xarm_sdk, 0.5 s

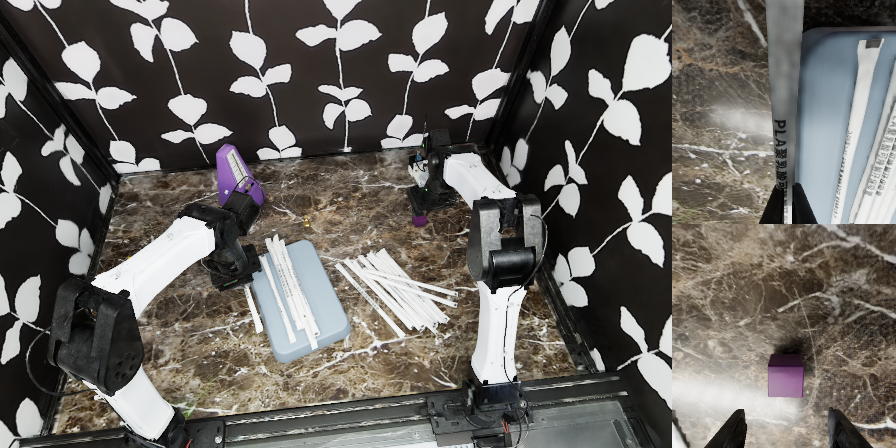R 464 -292 72, 23 5 -97, 20 -98 0, 52. L 293 157 100, 2 -2 -100, 30 -95 2, 6. Camera -117 -30 879, 57 -3 -82, -10 -99 -3
right.set_servo_cartesian([464.2, -291.7, 72.4, -179.7, -13.5, 11.2])
right.set_gripper_position(484)
left.set_servo_cartesian([292.5, 156.7, 99.9, 178.7, -1.0, 17.4])
left.set_gripper_position(58)

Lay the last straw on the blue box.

right.set_servo_cartesian([464.2, -291.6, 72.4, -179.8, -13.5, 11.2])
right.set_gripper_position(482)
left.set_servo_cartesian([268.2, 108.0, 85.6, 180.3, 0.4, 17.3])
left.set_gripper_position(35)
